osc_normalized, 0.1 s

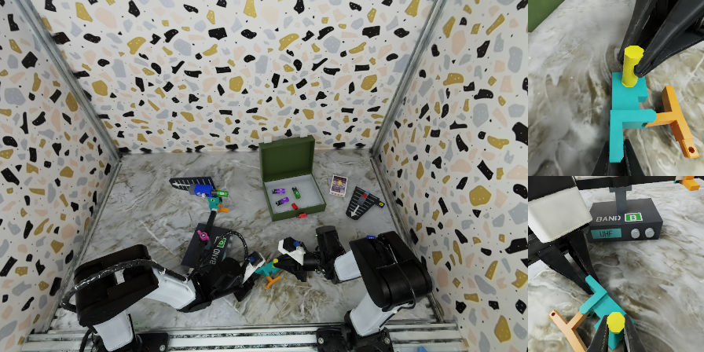R 219 -108 47, 16 90 -40, 97 -21 -9, 13. L 192 -33 17, 43 -64 -63, -83 -55 0, 9. Camera -119 -55 884, 64 -2 -77, -3 -100 0

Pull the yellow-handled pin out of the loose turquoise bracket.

[-0.002, -0.001, 0.023, 0.000, 0.000, 0.000, 0.94, 0.000, -0.001, 0.003, 0.000, 0.000, 0.000, 1.00]
